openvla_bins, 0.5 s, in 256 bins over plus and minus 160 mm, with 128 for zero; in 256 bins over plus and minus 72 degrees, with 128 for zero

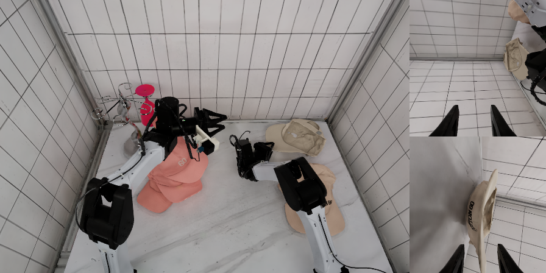R 290 51 1055, 74 -37 57, 3 -82 -57, 39. L 55 -46 788, 96 -13 24, -8 70 71, 35. Camera 903, 0 -64 -77

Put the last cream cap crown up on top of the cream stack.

128 122 124 127 127 130 46 128 128 128 128 128 128 98
